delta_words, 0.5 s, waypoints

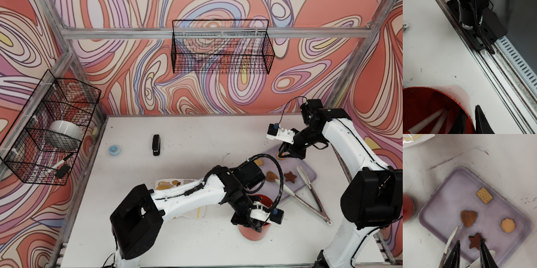R 292 713 495, -39 91 14, 35 0 94, 24. L 174 747 241, 54 76 -35, -51 -4 -86, 13. Camera 890, -1 77 64, 100 1 0

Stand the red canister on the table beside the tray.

R right 0 tipaway 0 close 1 L left 5 down 6 near 6 tipnear 2 cw 1 close 13
